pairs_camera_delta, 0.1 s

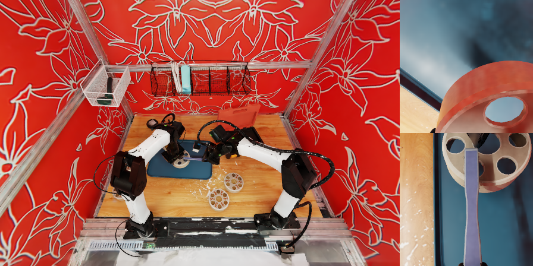R 22 136 835, -59 45 67, 13 -76 63, 12. L -131 149 872, 3 64 77, 75 -53 41, 41. Camera 865, -2 -64 -77

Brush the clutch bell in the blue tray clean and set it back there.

R: position x=+10 y=-13 z=+0 rotation rx=+1.3 ry=-6.5 rz=+3.0 grip=-12 | L: position x=+0 y=-1 z=+1 rotation rx=+0.3 ry=-3.3 rz=-3.5 grip=-21
